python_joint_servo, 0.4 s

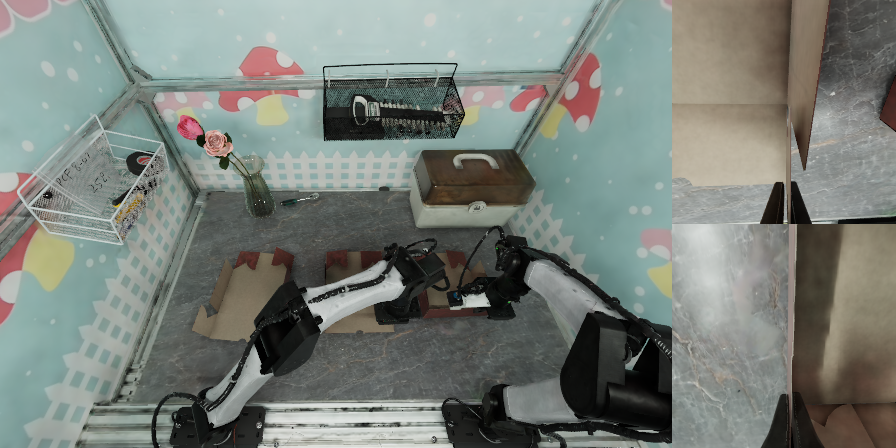R joints -11 86 54 -57 -7 -104, 243 -332 60, 3 11 -99, 100 4 3, 1. L joints -61 133 119 -73 3 -63, 214 -106 69, -3 -6 -100, 4 -100 6, 1. Camera -52 41 797, 62 0 -78, -1 -100 0
right.servo_j([-0.185, 1.502, 0.935, -0.991, -0.123, -1.815])
right.gripper.move(0.001)
left.servo_j([-1.073, 2.319, 2.070, -1.279, 0.057, -1.097])
left.gripper.move(0.001)

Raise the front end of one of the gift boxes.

right.servo_j([-0.190, 1.512, 0.927, -1.009, -0.116, -1.829])
right.gripper.move(0.000)
left.servo_j([-1.049, 2.352, 2.129, -1.354, 0.133, -1.063])
left.gripper.move(0.000)
